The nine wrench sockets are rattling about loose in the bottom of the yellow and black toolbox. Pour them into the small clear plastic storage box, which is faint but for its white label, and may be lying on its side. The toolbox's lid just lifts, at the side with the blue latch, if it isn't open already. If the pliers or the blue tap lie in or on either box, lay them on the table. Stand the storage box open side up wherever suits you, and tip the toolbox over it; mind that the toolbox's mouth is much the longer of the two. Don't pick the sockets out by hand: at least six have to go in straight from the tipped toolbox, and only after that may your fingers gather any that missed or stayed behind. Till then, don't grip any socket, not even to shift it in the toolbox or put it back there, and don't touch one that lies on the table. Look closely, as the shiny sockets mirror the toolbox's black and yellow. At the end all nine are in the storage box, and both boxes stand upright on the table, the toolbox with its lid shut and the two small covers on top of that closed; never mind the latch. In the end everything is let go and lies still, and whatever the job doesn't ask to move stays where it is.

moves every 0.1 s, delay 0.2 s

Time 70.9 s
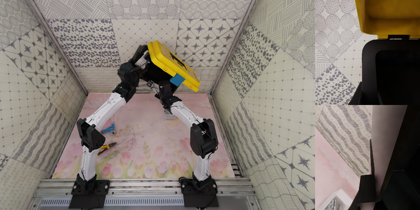C550 R507655417486535593558427536017 L477594421512475596575566508019

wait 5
R500504496497499499490 L500501500499500500490
R501506491495499497490 L498503500496500499490
R503507481490499494490 L493504496493499496490
R504506471486498491490 L488502492491498494490
R504503459484497489490 L482501483489496491490
R503499450484495488490 L475497473489493490490
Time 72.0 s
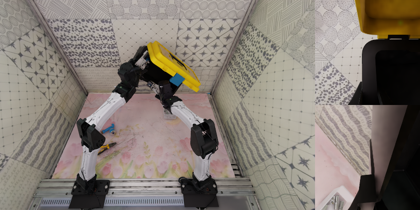C550 R508656416488540591556427539017 L476597423512479597576564505019

R500496453487495489490 L474491469491492491490
R497494450488494489490 L469490461492490491490
R496496448488493489490 L466494459492489491490
R496502444487492488490 L463502456491488490490
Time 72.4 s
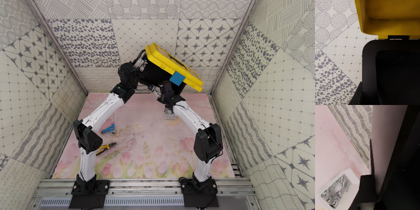C550 R511655405491553585549429550017 L475601419510490599582557498019

R497504456489494490490 L469500465493489492490
R499506455489494490490 L470503464493489492490
R500508453489494489490 L470509462492489492490
R499509445488492488490 L465516456490488490490
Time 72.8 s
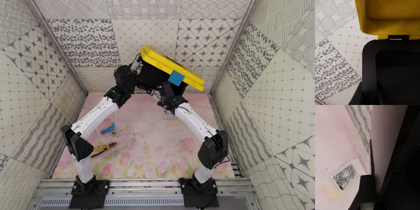C550 R511652393491560579542430558017 L470602410504497600586551498019

R498509455490494491490 L469509463493489493490
R500509456490494491490 L471511463493489493490
R500511456490494491490 L472516462492489493490
R500513450488493490490 L470524456490488492490
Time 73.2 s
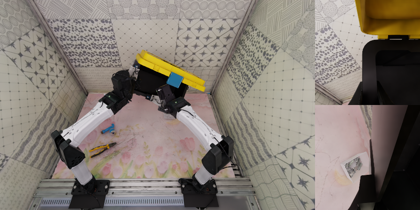C550 R512652382492567574534432565017 L466606400500505600589545498019

R499512457490495492490 L470518463492489494490
R500512457491495492490 L471520463492489494490
R500514457490495492490 L472524462491489494490
R500515452490495491490 L471531458490489493490
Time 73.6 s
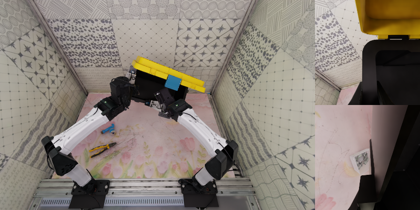C550 R512652373493572569527435571017 L463610392495512599592539499019

R501512460491496493490 L473525464492490494490
R501513461492496493490 L474526464492490495490
R501514461491495493490 L475530463491489494490
R502516456490495492490 L474536459490489494490
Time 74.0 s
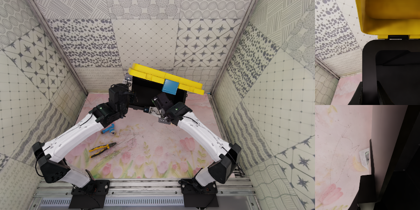C550 R511654363494577563520439577017 L459616382492520598594534501019

R501514463492496493490 L475530465492490495490
R501515463492496494490 L475532465492490495490
R501516463491496493490 L476535464491490494490
R501517459490495493490 L475540459489489493490
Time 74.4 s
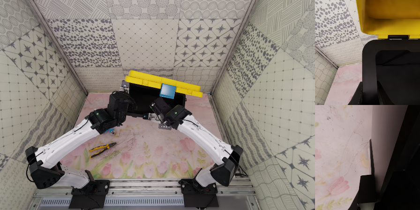C550 R511657353496582557512444582017 L456623373489528595596528503019

R500514466492496494490 L477532466491490495490
R499516467491495494490 L477534466491490495490
R498518466491495494490 L477538465491490494490
R497521463490494494490 L476543461491490493490
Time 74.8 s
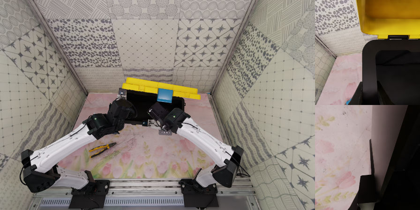C550 R511659345498586550506450586017 L453631365487537592597523505019

R495524462488493494490 L478547461490490491490
R495525463487493493490 L481548463489491490490
R494524465487493494490 L484546467489492490490
R493526468486493494490 L485550470487493491490
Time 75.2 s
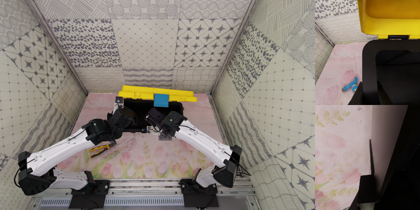C550 R511664338502590544498457590017 L450641357486545588598516508020

R491529471485492494490 L486553472486494492490
R490530472484491493490 L487556473485494492490
R490523477487492495490 L489543477488495495490
R489523482487492495490 L490544482488496494490
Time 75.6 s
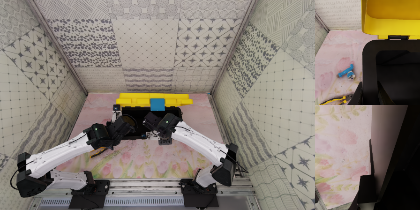C550 R512668333506593536492465593017 L449651351487554583599509510020

R488525486487492494490 L491547486488497493490
R487524488488492494490 L492546488489498493490
R488524492489493494490 L493546491491497493490
R490522495491494493490 L495543495493497493490
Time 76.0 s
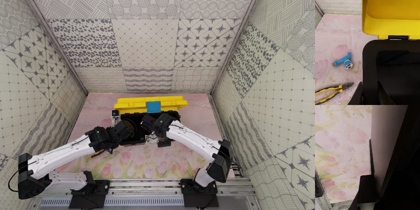C550 R511674331511596526486476596017 L447663347488563576599503513020

R490524496493495494490 L496543496495498494490
R488526496494496496490 L496542496496499496490
R489521493496497499490 L497530496498500498490
R490520492497498500490 L497526496498500499490
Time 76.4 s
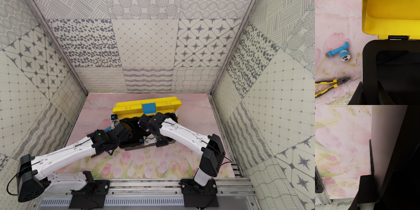C550 R510680332518597518481486597017 L444675347490571570599497517020

R490520492497498500490 L497525496
R490518492497498500490 L497523496
R490518491497498500490 L497524495
R491517491497498500490 L497522495499500502490
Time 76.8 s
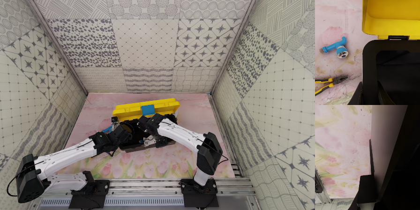C550 R510684332521596515480489597017 L444682347492573568598494518020

R491517491497498500490 L496522495
R491516490497499500490 L496521495498501502490
R492516490497499500490 L495521494498501503490
R493516489496499500490 L495521493498501504490
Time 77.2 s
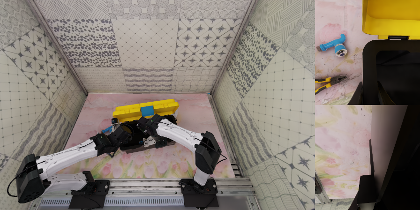C550 R509687332522596515479490597017 L443685347493573568598492518020

R494515488496499499490 L494522493497501504490
R494515488496499499490 L493522492497501504490
R495513488496499499490 L494521492497501505490
R495512488496499500490 L494519492497501505490
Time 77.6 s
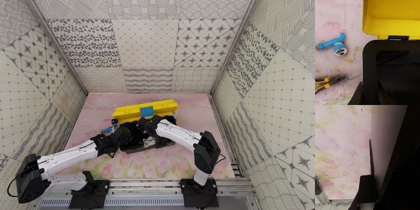C550 R509688333523596515479490597017 L443687347493573568598492519020

R495511487496499500490 L494517493497501505490
R495511487496499500490 L494517493497501505490
R495511487496499500490 L494517493497501505490
R496509488497499499490 L495516493497501505490
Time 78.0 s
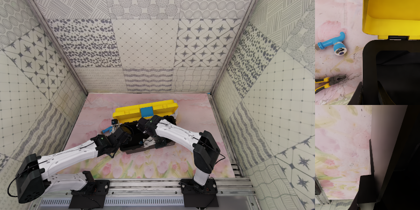C550 R509689333523596515478490597017 L443688347493574567598492519020

R497506489497499499490 L496514494498501504490
R499503493 L496510495499500504490
R499500495 L496506497500500504490
R498499497 L496504498500500504490
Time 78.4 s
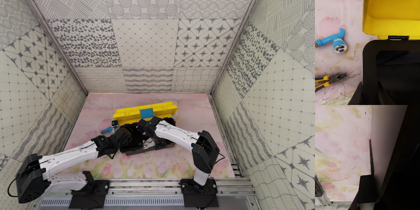C550 R509691331523597512479493597017 L443691345494575566598492519020

R498498497 L496502499500501505490
R498498498 L496502500500501505490
R498498498 L496502500500500505490
R498499499 L496501500500500504490
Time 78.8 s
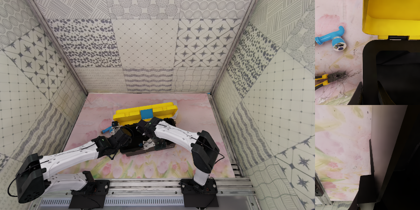C550 R509692330523596512479493598017 L443692345494575565598492519020

R498499499 L496501500500500504490
R497499500 L495501501501500504490
R498499500 L496501501501500504490
R498499500 L496501500500500503490
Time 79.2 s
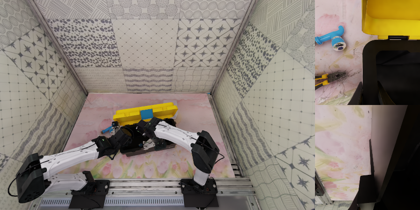C550 R509692330524596512479493598017 L443692344494576565598492518020

R498499500 L496500500500500503490
R498498500 L496500500
R498498500 L496500500
R498499500 L496500500
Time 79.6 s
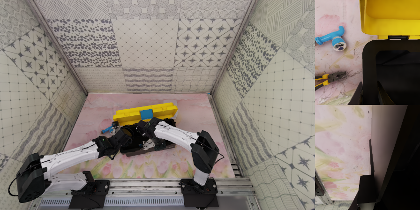C550 R509692330524596512479493598017 L443692345493575565598493518020

L497500500
L497500500
L497500500
L497500500
L498500500
L498500500
L498501500
L498500500
L498500500
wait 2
R500499499500500500540 L499501499500500501540
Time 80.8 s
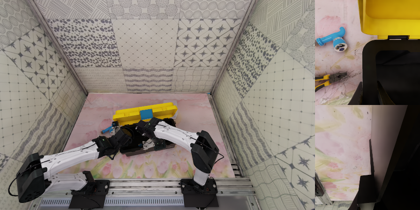C550 R509692330524596512479493598017 L442692345493575566598494518020

R500499499500500500540 L499501499500500501540
R500499499500502501540 L498503498499499500540
R500501501500507503515 L491515490494498503511
R500502502500509503509 L489522486491499504506
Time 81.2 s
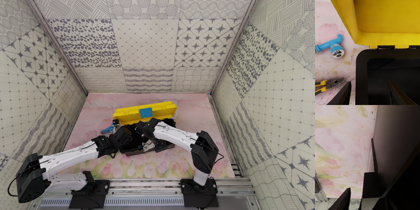C550 R508691330525596513471494596056 L445687348495570571598490516060

R499502501501508503500 L489522486491499505500
R499502501500508503500 L489521487491499504500
R499502500500506503500 L491518488492499504500
R498502500500504502500 L495512492494500502500
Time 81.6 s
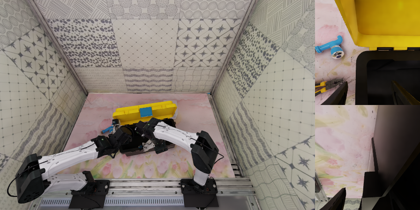C550 R509691330525596513473494596068 L444688347494571570598491517068

R505493498499501500500 L497506493496500502500
R513485496498499497500 L497501494497500502500
R517473500499498499500 L496494492498499502500
R519462505501498502500 L496487490498499502500
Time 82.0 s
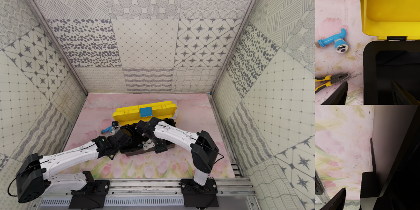C550 R509691330525596512477494597068 L442691345491575566598495518068

R519459504501500510500 L499477490
R521461499500502515500 L501468493
R521467495498505519500 L502464493503500498500
R518471494497507521500 L502465493504501498500
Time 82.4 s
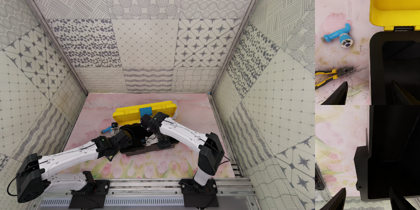C550 R514682332519597513482491598068 L441690341489577562598500519068

R514477494495508521507 L502465490504503496500
R511481494494508521507 L502463489506504494500
R508482496494508521507 L503461489506507491506
R506482498495509521500 L506461489506509489505
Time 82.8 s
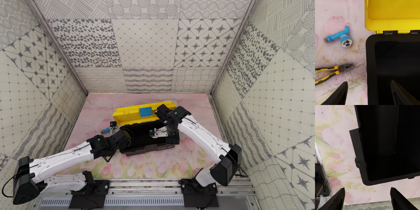C550 R521672333499599512498488599072 L442682338493577563599496516068

R503481501496510521505 L507464491504511488507
R501479504496510522500 L509466492502514489500
R499478508497511522505 L509467495502515489506
R499476510497512523500 L510467498501516488500
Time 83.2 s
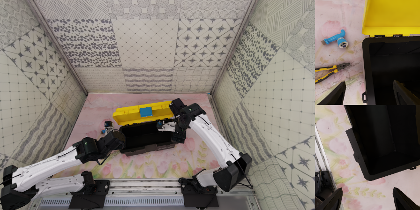C550 R526667334481598509516494599079 L443673334506574567598485508075

R497477511497512522505 L508466502501515487506
R497476513497513522500 L510465503502516486500
R496477515496513522505 L511464504503516485506
R496479517495514522500 L513462505503517484500
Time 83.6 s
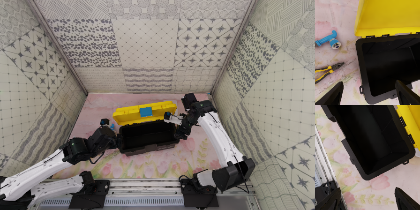C550 R528662338464593511533502594085 L443667333520575564597475499082

R496482519493514522505 L513460507504517484506
R495482520492515522500 L514457508505517483500
R495481522493515522500 L514457508506517483500
R495480522493515522500 L513457509507517484500
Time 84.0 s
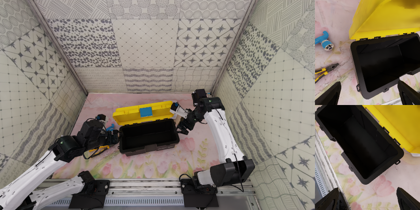C550 R530657343450585514549514586090 L442661334534574559593463492089

R494479524493515522500 L512458511507516484500
R494479526493516523500 L510459513508515485500
R493479526494515522500 L509462515508513487500
R493481525496513520500 L508466514509511489500
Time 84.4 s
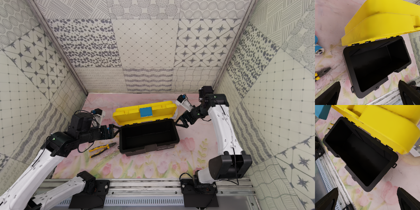C550 R531653349438576517559532574091 L442654338548569555586451486090

R493481524497511517500 L508469513509510491500
R493484522498508514500 L506472512509508493500
R493486520499507512500 L505473512509506494500
R493489517500505510500 L504475511509505495500
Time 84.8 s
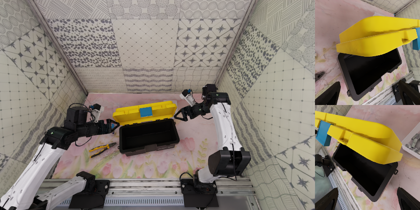C550 R530650355429567522564547561091 L441650341556565551581444483090

R494490516501504509500 L503477511509504496500
R494491514501503508500 L503477511510504497500
R494494513501502507500 L502478512510503497500
R494496511501501505500 L501478512510502497500
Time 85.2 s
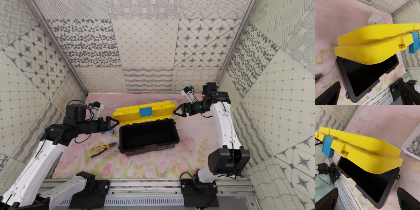C550 R529648358426563525564553555091 L441649344558564550579442482090

R495497509502500504500 L502478511510502497500
R496498507502499503500 L503478510510503498500
R495498506502498503500 L504477509510503498500
R496498505502498503500 L503477508511503498500
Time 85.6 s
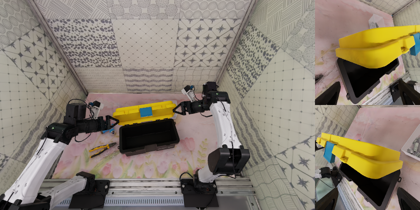C550 R528647360425561527564556552091 L441650345558564550579441483090

R496499505503498502500 L503478507510503498500
R496498504503498502500 L503479506510503498500
R497498503 L503481506509502498500
L502487505507502498500
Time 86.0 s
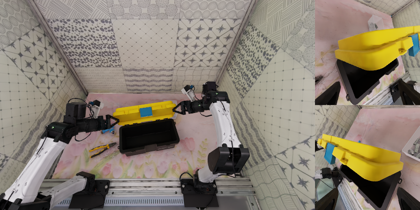C550 R528647361424559527563557553091 L441648345559563550579441481090

L501493502504501499500
L500496500
L500498499
hold
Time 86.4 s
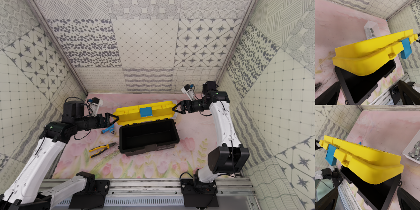C550 R527646361423558527562557554091 L442644347561559553578442476090

hold
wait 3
R497500505500502499500 L502499505
R494499510499504499500 L504498511
R488497513499504499500 L507497518
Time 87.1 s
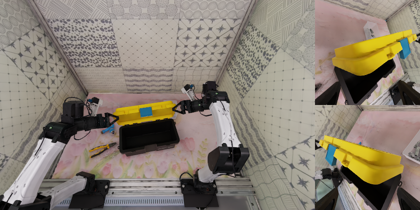C550 R527646361423558528562557554091 L442643347561558554577442475090

R484497515499505498500 L510501522
R489496513500505498500 L508503517
R491495508501504498500 L509503510
R493494504501504498500 L509502506498497501500
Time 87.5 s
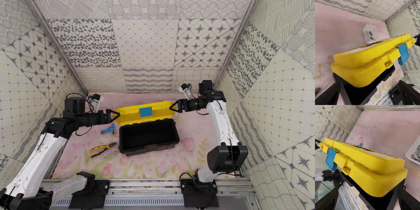C550 R523646363423558527562558553091 L443642352562558554577442474090

R491495501501503498500 L510502505498497501500
R492495499 L508504506498496501500
R493492498502502498500 L508503506498497501500
R490489495502500499500 L510500505498499501500
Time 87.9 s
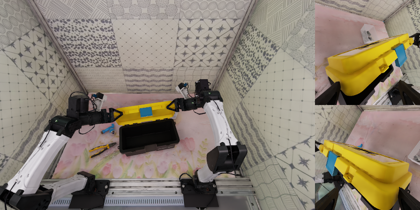C550 R520646364424558527563558552091 L447641352562558553577441473090

R491489494 L509500504
R492489493 L509500502
R492489492 L509500501
R492489492 L508500501
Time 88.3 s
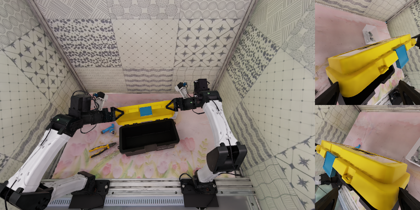C550 R519647365425560529565556551091 L447641353560559554579443476091

R492489492 L508500501
R493489492 L509500501
R493489493501498503500 L508500501
R494489493501498503500 L508500500
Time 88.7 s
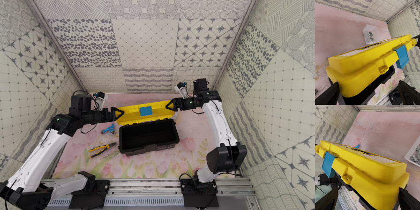C550 R519647365427561530566555551092 L447641353559560554579443477091

R493489493501497503500 L507500500500502497500
R493489494502497504500 L507500499500502497500
R493490495503496504500 L506500499500502498500
R493490497503496504500 L506500499500503498500
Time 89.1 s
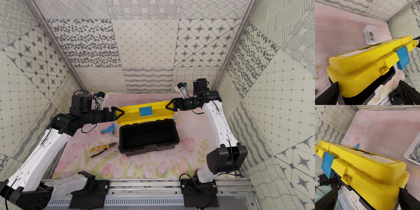C550 R519646365428563530568555549092 L448641354558560554579443477091

R493490498504496504500 L506500499500503498500
R492490498504496504500 L506500499500503498500
R492490498504496504500 L506500499500503498500
R492490498504496504500 L506500499500503498500
R492490498504496504500 L505500499500503498500
R492490498504496504500 L505500499500503498500
R493490498504496504500 L506500499500503498500
R492490498504496504500 L506500499500503498500
R493492494504496504500 L506496497500502498500
R493493491504496504500 L506492495
R494495484504496505500 L506494489500500498500
R494497480504495505500 L506496482
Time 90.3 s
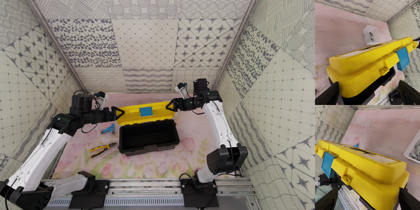C550 R520646364429563530569555548092 L448641354558560555579443478091

R495501475504495506500 L506500473500499498500
R495505472504494506500 L507504466500499497500
R496511469504494506500 L508509462501499496500
R497516469502494506500 L509514462501499496500
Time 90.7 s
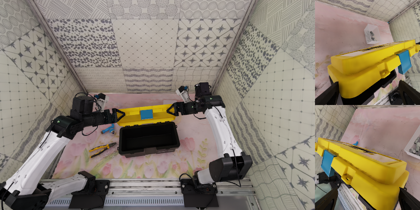C550 R521647357429563532570553549092 L449641350556561556581444480091

R498522471502495506500 L510519465501499495500
R498527474501495506500 L511522470500499495500
R498532479501495506500 L511526475500499494500
R498535483501495506500 L512526479501499494500
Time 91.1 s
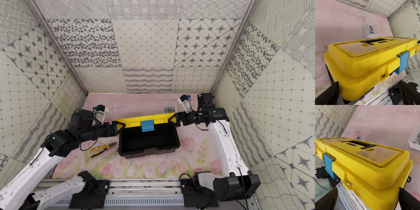C550 R522651345429562533569552551092 L451647336557560557580445478091

R497539487500495506500 L512529484502499494500
R496539488500495506500 L512529488503499494500
R495536491501495506500 L511524495505498493500
R495530494502495507500 L510516500506498492500
